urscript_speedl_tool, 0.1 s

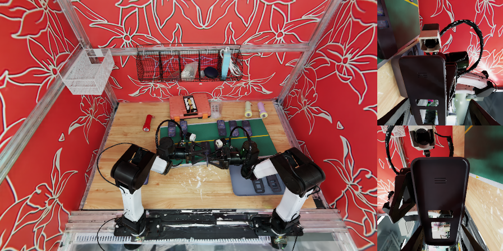R 84 732 362, -100 4 1, 4 100 -9, 46. L 59 718 383, 100 1 -1, 1 -100 2, 76. Camera 864, -2 79 61, 100 2 0

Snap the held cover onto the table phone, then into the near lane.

speedl(in_tool([-0.003, 0.002, 0.003, -0.01, -0.04, 0.00]), a=5) # right
rq_move(252) # right
speedl(in_tool([0.000, 0.000, 0.000, 0.00, 0.00, 0.00]), a=5) # left
rq_move(46) # left
